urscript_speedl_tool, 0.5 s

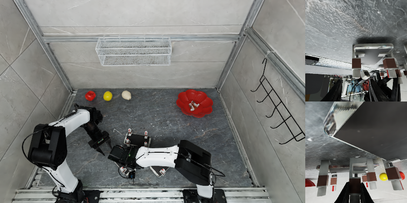R -106 814 338, -7 78 62, -100 -8 0, 17. L -246 793 328, 43 79 -45, 72 0 69, 40. Camera 879, 0 76 65, 100 0 0

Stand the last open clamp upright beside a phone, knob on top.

speedl(in_tool([0.002, 0.000, 0.000, 0.00, 0.00, 0.00]), a=5) # right
rq_move(255) # right
speedl(in_tool([0.000, 0.000, 0.000, 0.00, 0.00, 0.00]), a=5) # left
rq_move(145) # left
